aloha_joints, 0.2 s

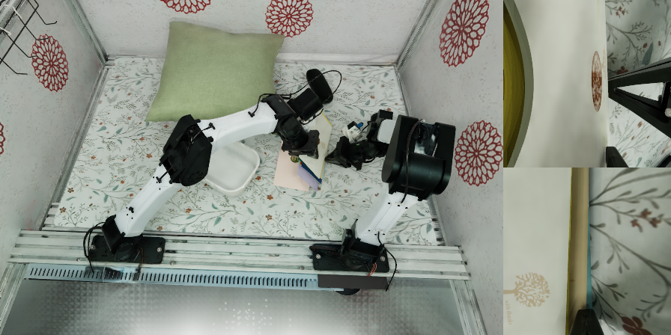R joints -14 103 51 -37 -39 2, 305 -272 17, 20 59 -78, -19 -76 -62, 3. L joints -55 145 130 -51 20 -43, 291 -205 58, -4 -51 -86, -28 -82 50, 27. Camera -191 -43 839, 49 2 -87, 4 -100 0
[-0.955, 2.526, 2.265, -0.885, 0.344, -0.745, 0.29, -0.248, 1.789, 0.894, -0.640, -0.679, 0.041, 0.03]

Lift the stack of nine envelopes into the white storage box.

[-0.952, 2.466, 2.260, -0.907, 0.322, -0.791, 0.09, -0.300, 1.745, 0.930, -0.813, -0.661, -0.044, 0.08]
